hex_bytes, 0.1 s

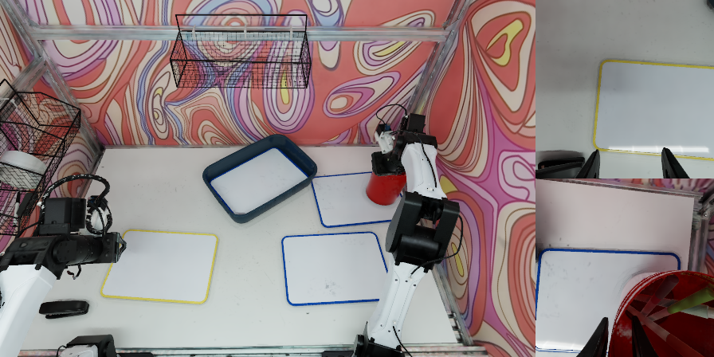R 341 728 636, -9 87 48, 99 2 14, 22. L -386 696 355, -1 87 49, 100 0 2, 52. Camera 868, 0 77 63, 100 0 0

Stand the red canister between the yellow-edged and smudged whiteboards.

80C7FD7FA800800800F94800800800800800800770
